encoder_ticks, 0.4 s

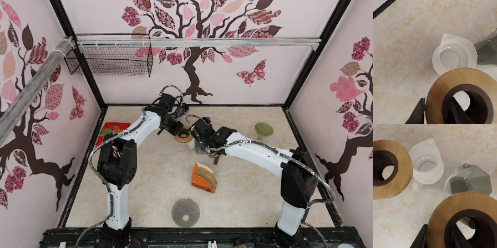R joints 48 105 86 -46 23 38, 341 -28 157, 55 3 -83, 7 -100 1, 30. L joints -21 115 96 -42 13 21, 453 94 139, 37 -37 -85, -70 -71 0, 30. Camera -152 57 885, 65 0 -76, 0 -100 0
2589,3239,3024,1526,2305,2484,30,1811,3353,3145,1566,2194,2283,30

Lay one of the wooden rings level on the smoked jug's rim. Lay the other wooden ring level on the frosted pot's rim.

2589,3239,3024,1526,2305,2484,26,1812,3349,3146,1569,2195,2284,25
